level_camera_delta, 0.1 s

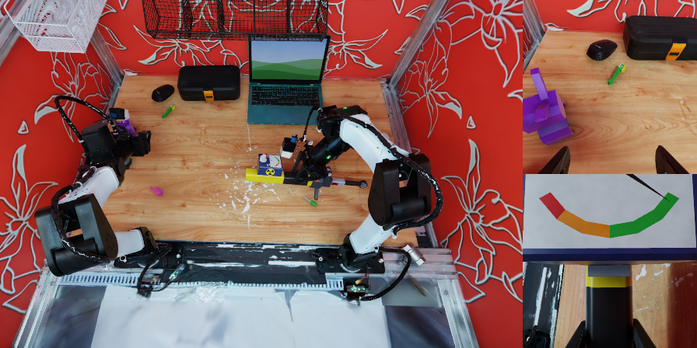R 108 734 369, -62 73 -29, -4 34 94, 33. L -393 738 523, 7 49 87, 100 -6 -5, 69. Camera 869, 1 89 46, 100 -1 0

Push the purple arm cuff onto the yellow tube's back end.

R500500500500500500488 L459508518498478502499
